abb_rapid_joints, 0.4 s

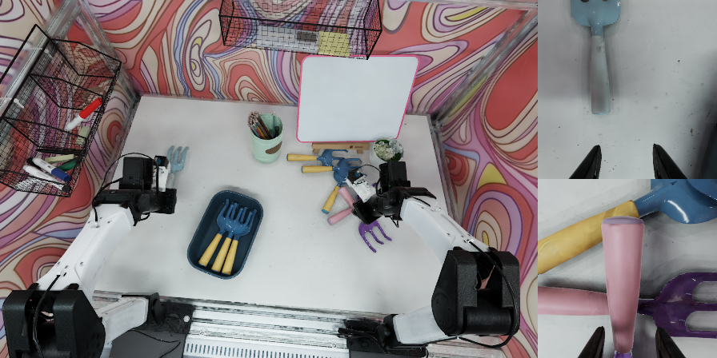R joints 4 99 59 -35 -10 -32, 344 -250 45, 23 18 -96, 60 -80 0, 39. L joints 4 78 48 -37 2 5, 301 320 97, 39 0 -92, -1 -100 0, 42. Camera 35 18 857, 42 2 -90, 9 -100 2
T_ROB_R: MoveAbsJ [4.3,98.7,58.6,-35.5,-9.9,-31.9], vmax, fine, tool0;
T_ROB_R: g_MoveTo 39.5;
T_ROB_L: MoveAbsJ [4.0,77.6,47.9,-36.8,1.8,5.5], vmax, fine, tool0;
T_ROB_L: g_MoveTo 42.4;

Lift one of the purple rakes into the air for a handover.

T_ROB_R: MoveAbsJ [5.0,100.6,58.9,-34.5,-9.7,-31.5], vmax, fine, tool0;
T_ROB_R: g_MoveTo 38.6;
T_ROB_L: g_MoveTo 43.0;
